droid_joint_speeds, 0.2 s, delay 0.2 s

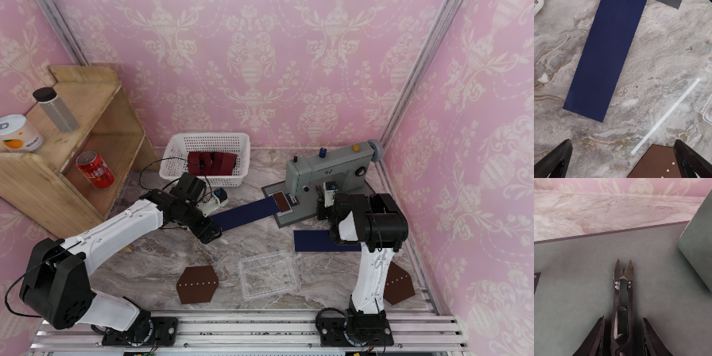R joints 1 118 37 52 -8 -3, 451 -279 16, 86 14 -48, 15 -99 -1, 36. L joints -28 85 61 -44 9 19, 281 131 131, 26 -31 -91, -75 -66 1, 95. Camera -128 -55 867, 63 0 -77, 0 -100 0

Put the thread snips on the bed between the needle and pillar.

[0.01, -0.01, -0.01, -0.01, 0.00, -0.01, 0.15, 0.00, 0.00, 0.00, 0.00, 0.00, 0.00, 0.00]
